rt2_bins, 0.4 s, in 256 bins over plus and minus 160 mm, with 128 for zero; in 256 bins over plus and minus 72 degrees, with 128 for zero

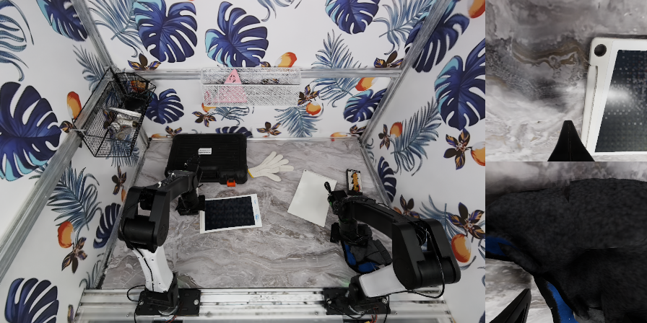R 183 -332 32, -13 -31 -94, -31 -89 34, 74. L 312 259 27, -2 1 -100, 11 -99 -1, 0. Camera -121 60 897, 63 0 -77, 0 -100 -1

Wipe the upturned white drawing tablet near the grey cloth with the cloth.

0 127 128 128 128 128 128 51 128 128 128 128 128 128 255
